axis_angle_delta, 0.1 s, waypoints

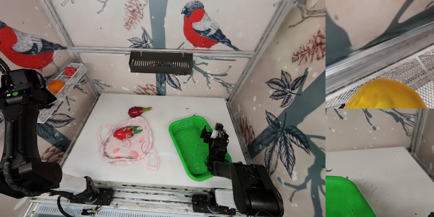R 359 -339 140, 96 -20 -17, -20 -98 3, 90. L 313 541 374, 38 71 -59, 88 -48 -1, 63. Camera -55 -59 814, 64 4 -77, 6 -100 0

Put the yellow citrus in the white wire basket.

right position: 0.0 0.0 0.0
left position: 0.0 0.0 -0.2; rotation: 0.69 -0.52 -0.50 0.7; gripper: 2.3
